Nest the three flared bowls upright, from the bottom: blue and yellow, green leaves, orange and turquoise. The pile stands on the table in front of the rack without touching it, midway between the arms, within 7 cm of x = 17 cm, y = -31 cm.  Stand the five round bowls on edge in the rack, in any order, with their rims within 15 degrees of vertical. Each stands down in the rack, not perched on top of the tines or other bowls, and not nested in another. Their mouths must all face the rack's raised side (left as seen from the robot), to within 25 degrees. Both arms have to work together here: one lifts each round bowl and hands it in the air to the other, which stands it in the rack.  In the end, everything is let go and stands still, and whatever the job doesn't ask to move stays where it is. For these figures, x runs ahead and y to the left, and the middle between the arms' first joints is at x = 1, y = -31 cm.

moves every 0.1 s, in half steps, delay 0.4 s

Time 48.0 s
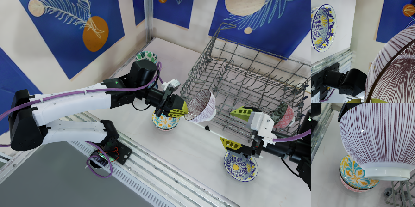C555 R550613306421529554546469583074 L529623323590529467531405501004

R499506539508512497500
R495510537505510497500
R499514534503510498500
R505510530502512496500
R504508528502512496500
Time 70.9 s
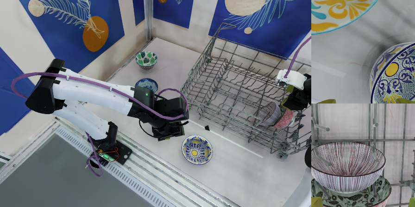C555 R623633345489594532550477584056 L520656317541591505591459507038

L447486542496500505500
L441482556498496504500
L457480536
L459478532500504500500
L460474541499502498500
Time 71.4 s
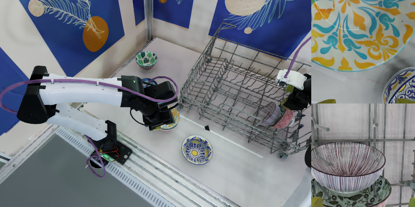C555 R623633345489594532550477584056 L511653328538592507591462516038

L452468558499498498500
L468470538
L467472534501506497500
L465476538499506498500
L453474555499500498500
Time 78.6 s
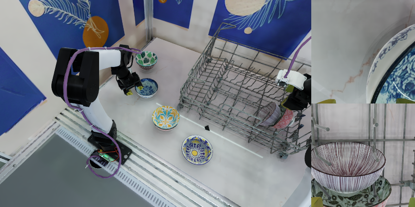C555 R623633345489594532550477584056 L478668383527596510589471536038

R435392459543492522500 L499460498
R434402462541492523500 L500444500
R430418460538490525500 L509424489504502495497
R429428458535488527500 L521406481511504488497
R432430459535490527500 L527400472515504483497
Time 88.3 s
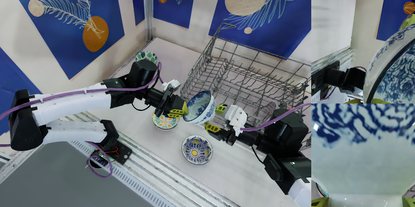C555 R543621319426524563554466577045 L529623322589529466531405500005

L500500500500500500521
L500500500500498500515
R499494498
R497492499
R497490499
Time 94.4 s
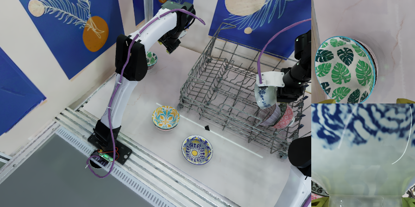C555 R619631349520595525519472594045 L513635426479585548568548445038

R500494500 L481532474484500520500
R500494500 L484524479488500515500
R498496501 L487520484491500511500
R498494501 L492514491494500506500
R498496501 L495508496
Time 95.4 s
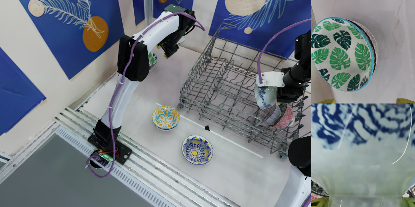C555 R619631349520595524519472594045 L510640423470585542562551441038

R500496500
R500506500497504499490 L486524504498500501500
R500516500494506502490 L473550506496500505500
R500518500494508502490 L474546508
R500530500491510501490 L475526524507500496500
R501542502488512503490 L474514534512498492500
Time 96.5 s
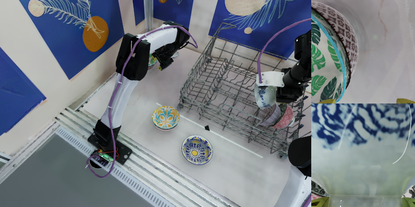C555 R618631349520595524522472594045 L502659420460586531556549434038

R501568497480516506490 L490486535517500489500
R502564496483516507490 L487494535515498490500
R504558495484516508490 L489492531512498490500
R503556493486516512490 L493492526511496491500
R504560492486516519490 L496492519508496490500
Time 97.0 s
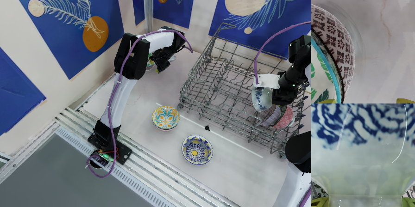C555 R618638349518597518528477593045 L500664422460586532555550433038

R508558490487516523490 L498492516506498491500
R507556488489514524490 L498492516506498491500
R501544490490510518490 L500492514506498491500
R494540492492508520490 L499492513504498492500
R491540494495506522490 L501492509503498493500
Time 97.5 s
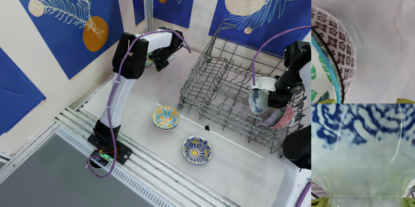C555 R619644349514598514536482592045 L498664424461585535555552435038

R491546494495506525490 L502492503
R496548493496506527490 L504492499
R497530499499506520490 L506492498
R494522502499502513490 L506492498
R489520502497500509490 L504492499
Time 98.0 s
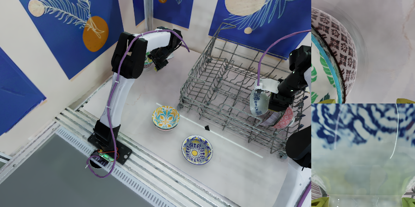C555 R620648348505599512542487590045 L498664426462585536557552437038

R488520500496500508490 L504494499
R490520499494500506490 L504492499
R490520499494500506490 L504494499
R492520498494500506490 L504494499
R493518500496500505490 L504494499
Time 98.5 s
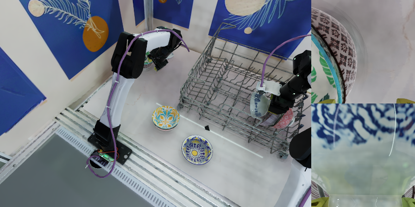C555 R621651347498599513545490589045 L498664426463585536558552437038

R496518501 L504494499
R497514499 L504494499
R499510498 L503494501
R498510497 L501494502
R499508496 L499494503
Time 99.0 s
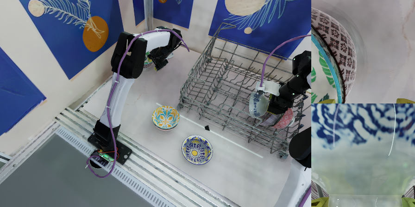C555 R620651348496599513545490589045 L498664426463586536558552437038

R499510496 L499494503
R499508496 L499494503
R498508497 L499494503
R498508497 L498494504
R498508497 L498496504
R499508496 L498496501
R499508496
R498508497
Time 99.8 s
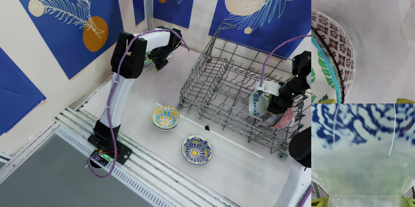C555 R620652348496599513545490589045 L498664426464586536558551437038

R498508497
R498508497
R499508496
R498508497
R498508497496500501514 L493490507
R498508497496500501510 L489478509
R500484493502502499509 L491482508
R500462481502502499500 L487492499
R492438484508502502500 L485504491493500504500
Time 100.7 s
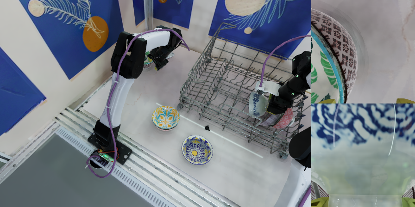C555 R620652348496599513545490589045 L498664427464586536558551437038

R487420487514502503500 L486508490492500506500
R484412487517500503500 L488508489493502504500
R478402493520502506500 L487506492493502504500
R477394498525502505500 L490506492493500504500
R482386505530502502500 L490508492495500503500
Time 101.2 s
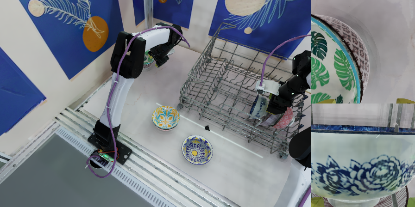C555 R621652349496599515546488588055 L499660429465585539560552439038

R486384507532502501500 L496506493
R488386508532502498500 L498506497
R491388508531502496500 L498506497
R493390507531500496500 L501506497
R493392507530500495500 L498506497
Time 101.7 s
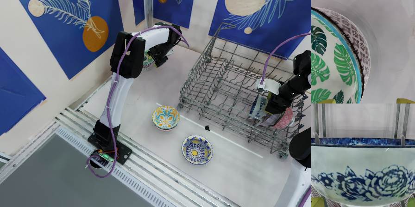C555 R617650349489598516548491587055 L498660428464586537559552438038

R494394509530500495500 L499506498
R496396508529500493500 L499504498
R498400504528500491500
R499402503527500490500
R501404502527500490500
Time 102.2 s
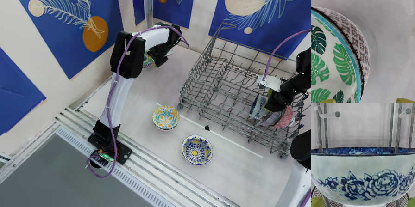C555 R615646350485597520550490586055 L497661428464586537559552438038

R503410501525500491500
R503416501523500492500
R502426503521500491500
R501442504517498493500
R502464506511500495500
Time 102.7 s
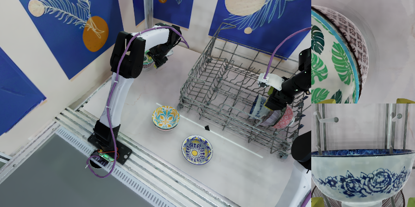C555 R615644350485596523550487585055 L497661428464586537558552437038

R502486503
hold
R504502502
R503502501
R501504502
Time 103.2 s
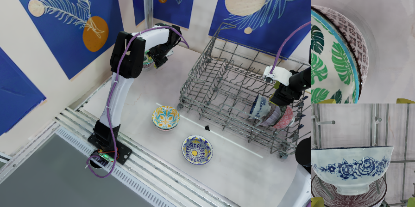C555 R614634350488594532550478584055 L497661428464586537558552437038

R501506502
R501504502
R503504501
R503504501
R503504501
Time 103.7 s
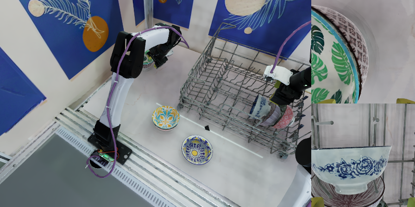C555 R615633350488594532550477584055 L497661428464586537558552437038

R501504502
R480522513494502487460 L492510510
R460538526488506474460 L482520519
R460544526487508473473 L480522520
R450554530485510469493 L490516518
R460568531481516464500 L503512512
R482564524483516471500 L510510508
R493580519480514480500 L512512507
R506580513481512486500 L511512505
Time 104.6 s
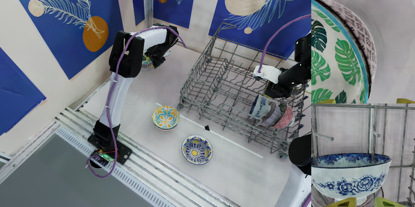C555 R608635353497595530548475584008 L494662429462586536559552438038

R513576508483510492500 L511512505
R515574505483506497500 L508512504
R523564499484504498500 L507512503
R529554493486504500500 L504512502
R534542487486502500500 L503512501
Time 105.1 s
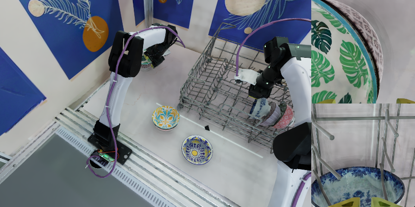C555 R602643356509597522548477584006 L493662430463585536559552438038

R542536480485502503500 L502512499
R542536477482500502500 L502512499
R538534475481498503500 L502510499
R522536476482496505500 L500510500
R509538477482496505500 L502510499
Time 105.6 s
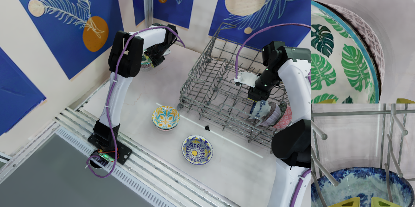C555 R604647356510598518551479584006 L494662431463585537559552438038

R496518483488494500500 L502504499
R490496488495496496500
R486476490501496494500
R489456491506496491500
R484438494511496488500
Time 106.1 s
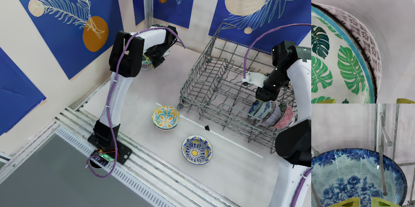C555 R610647355510598517552480583006 L494664430463585536559552438038

R482424495516496485500
R487436494513498487500
R506452484511496502500
R523472480509496513500
R527482480507492522500
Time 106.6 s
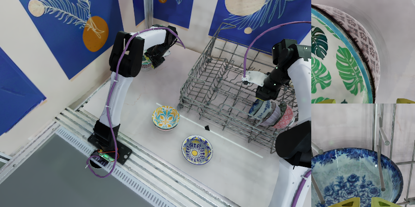C555 R609643355511597520551477583006 L494664430463586536559552438038

R525488483507494517500
R517490486507490517500
R504488488507488517500
R501484490509488518500
R502484489509488518500
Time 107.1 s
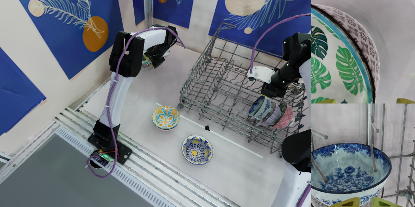C555 R611636353507596526551474582006 L494664430463586536559552438038

R510484486508490516500
R510484486508490516500
R502488489506490513500
R496488491504492509500
R492490491502492506500
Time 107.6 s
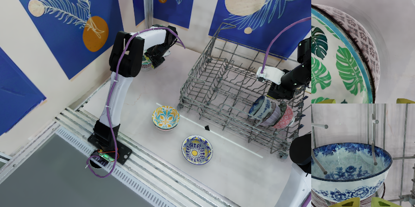C555 R614636352496596529552477582006 L494664430463586536559552438038

R492490491502494503500
R494490492502494503500
R494490492
R496492491
R499492491
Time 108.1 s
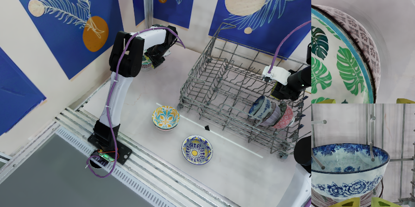C555 R615635351490594532551477583006 L494664431463586536559552438038

R500494493
R498500494
R499506496
R498508497
R499508498
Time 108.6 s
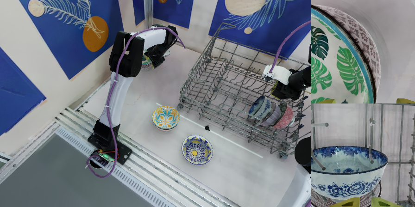C555 R615633351489594533549476584006 L494664431463586536559552438038

R500508500
R500506500
R501504502
hold
hold
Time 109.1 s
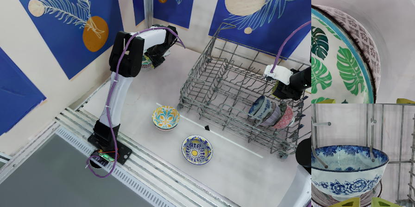C555 R615633351489594533549476584006 L494664431463586536559552438038

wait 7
L500500500500500500462
L500500500500500500462
L500500500500500500485
L498498501501500502495
L498498501501500502495
L498498501500500500495
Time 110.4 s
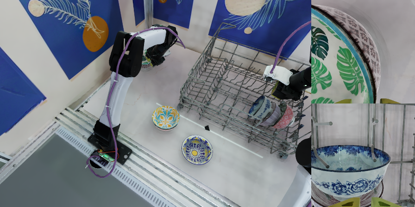C555 R615633350488594533549477584006 L494664431464586536559551437012

hold
R500504500
R500504500
R500504500
R500504500
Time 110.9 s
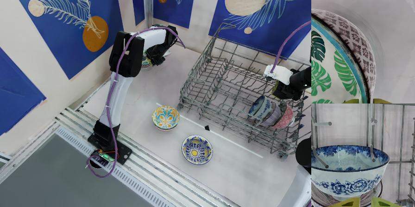C555 R615633351489594533549476584006 L494664431464586536559551437007

R500504500
R500504500
R500504500
R500504500
R500504500
R500504500
R500504500
hold
L500500500501500502533
L500500500501500502533
L497500499501500502522
L496504498
L495504496
L495504496
L492502491499514506500
L486500485500530507500
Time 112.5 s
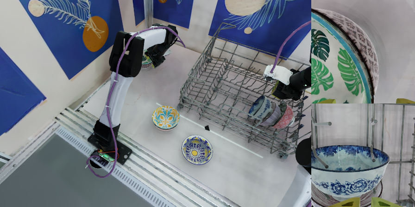C555 R615633351488594533549476584006 L494663431464586537559551438038

L485494484502542506500
L489474495508550502500
L498464508511554498500
L497470509509554496500
L496480512505556497500
L495486511504558495500
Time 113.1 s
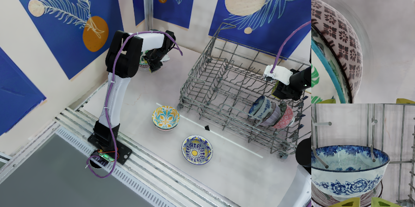C555 R615633351488594533549477584006 L491667426464585537547551428038

L499486513503558493500
L499484513503560493500
L503482515503560493500
L503484512503562493500
L503484512503562493500
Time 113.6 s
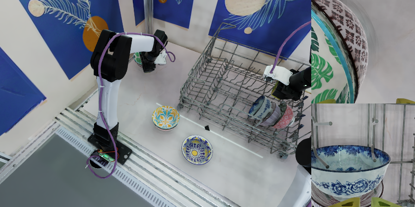C555 R615633350488594533549477584006 L486664424475585547522552417038

L503484512500564493500
L504484514502564492500
L504486514502564492500
L507488510503562493500
L509488511503558493500
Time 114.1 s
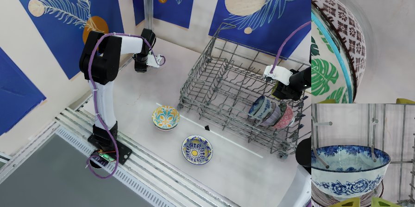C555 R615633350488594533549477584006 L481664425489586549495549413038

L513486508503552493500
L514486510502548492500
L512486511502548492500
L512486511502546492500
L515490509502534492500
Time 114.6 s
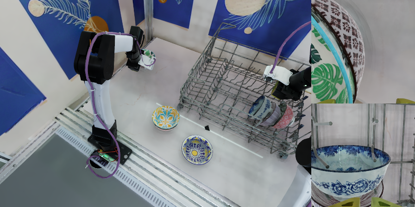C555 R615633350488594533549477584006 L476664427503588547468545417038

L520496501499524491500
L522502497496516491500
L519502497496512491500
L518502498496510491500
L516502499496508491500
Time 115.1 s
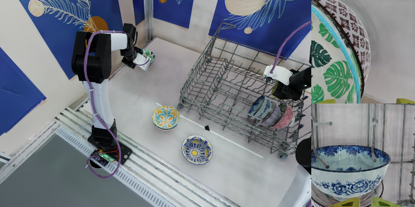C555 R615633350488594533549477584006 L474662429512587547452547426038

L513502498497506492500
L508506497497504495500
L503508498
L501508497
L500504500
